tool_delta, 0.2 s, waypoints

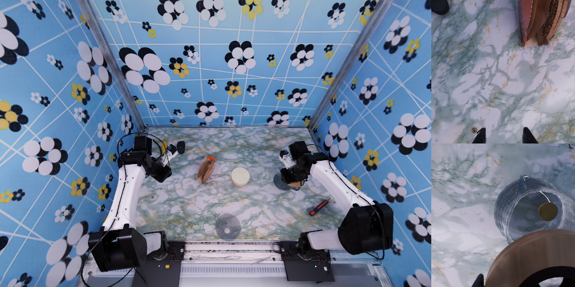R 337 763 393, -3 98 21, 97 -2 23, 32. L -216 688 387, 24 91 34, 81 0 -58, 30. Camera 895, 0 78 62, 100 0 0

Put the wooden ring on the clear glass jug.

R509498494502506500483 L499500500500500499499
